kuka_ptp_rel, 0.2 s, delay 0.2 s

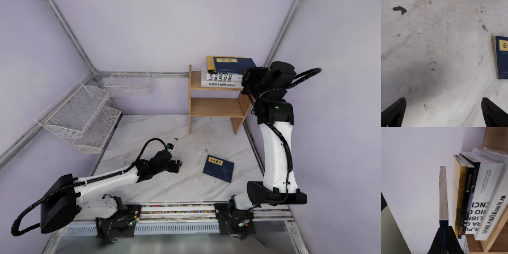R joints -3 90 121 -30 -6 90, 439 -304 558, 100 5 1, 1 1 -100, 5. L joints -52 80 46 -17 -10 -32, 243 30 99, 51 -40 -76, -37 -90 23, 91. Camera -56 -61 795, 63 -1 -77, -1 -100 1

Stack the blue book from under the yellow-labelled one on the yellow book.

R: PTP_REL {A1 -0.03, A2 1.89, A3 0.35, A4 -0.50, A5 0.02, A6 -0.03}
R: GRIP(0.4)
L: GRIP(89.8)
